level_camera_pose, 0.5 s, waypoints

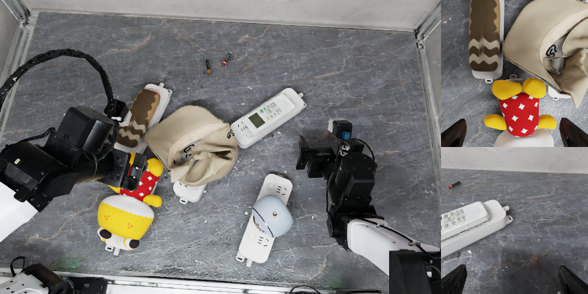R 241 770 299, -7 44 90, 100 2 6, 96. L -201 675 222, 19 91 37, 94 -5 -34, 96. Camera 841, 0 94 34, 100 0 0
R560692325493544590600502506096 L450669305519591537594495466096

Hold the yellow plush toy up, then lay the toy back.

L452676298508598519593500464096
